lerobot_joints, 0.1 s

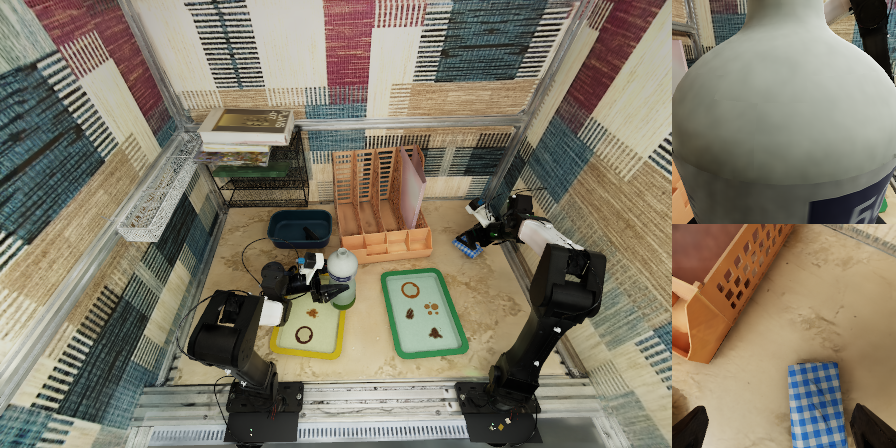R joints -15 108 81 -31 -31 -39, 472 -342 117, 56 38 -73, 54 -84 -2, 91. L joints -10 86 20 75 71 -8, 255 98 199, 15 -99 5, -99 -15 1, 66. Camera -160 91 882, 66 3 -75, 1 -100 -3
{"right_j1.pos": -15.0, "right_j2.pos": 108.1, "right_j3.pos": 81.2, "right_j4.pos": -30.7, "right_j5.pos": -31.4, "right_j6.pos": -38.5, "right_grip.pos": 99, "left_j1.pos": -10.3, "left_j2.pos": 86.1, "left_j3.pos": 20.4, "left_j4.pos": 75.3, "left_j5.pos": 71.3, "left_j6.pos": -8.3, "left_grip.pos": 72}

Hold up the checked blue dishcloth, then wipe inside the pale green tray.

{"right_j1.pos": -17.2, "right_j2.pos": 110.8, "right_j3.pos": 83.5, "right_j4.pos": -32.4, "right_j5.pos": -32.8, "right_j6.pos": -41.9, "right_grip.pos": 100, "left_j1.pos": -10.3, "left_j2.pos": 86.1, "left_j3.pos": 20.4, "left_j4.pos": 75.3, "left_j5.pos": 71.3, "left_j6.pos": -8.3, "left_grip.pos": 28}
